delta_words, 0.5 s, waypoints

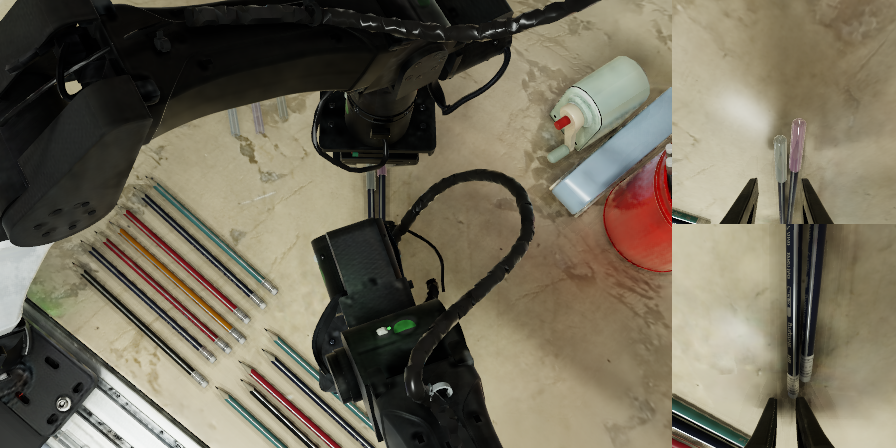R 37 742 50, -3 100 8, 100 3 0, 15. L 38 717 240, -1 100 -9, 100 1 -1, 30. Camera 756, 0 97 23, 100 0 0

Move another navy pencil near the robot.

R left 3 down 1 away 27 tipaway 2 close 1 L tipaway 0 open 1
